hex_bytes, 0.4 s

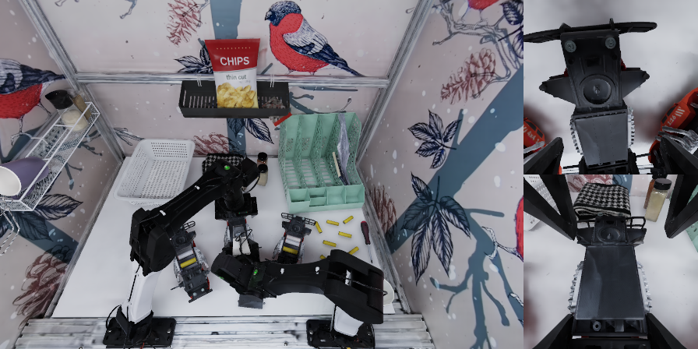R -54 797 358, -16 49 85, 98 0 18, 62. L -60 752 439, 8 100 4, 99 -9 10, 86. Camera 903, 2 77 64, 100 -3 0

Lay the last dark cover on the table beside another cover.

8077FE7FA803817808C3580E7FF7F97F3813806001
